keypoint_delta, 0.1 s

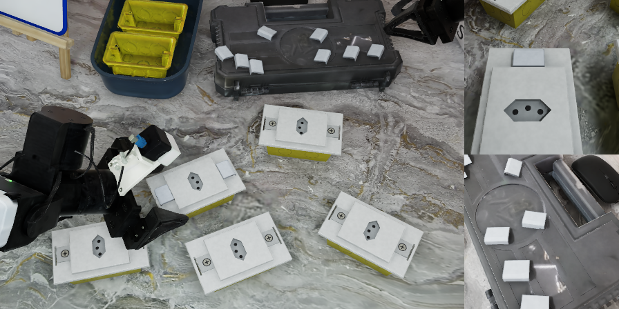R 259 604 635, -69 65 31, 42 2 91, 39. L -86 676 366, 75 58 31, 40 -2 -92, 89. Camera 746, 1 84 54, 100 -1 0

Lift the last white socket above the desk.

R500500500498500496502500504 L509510510504498506495494512
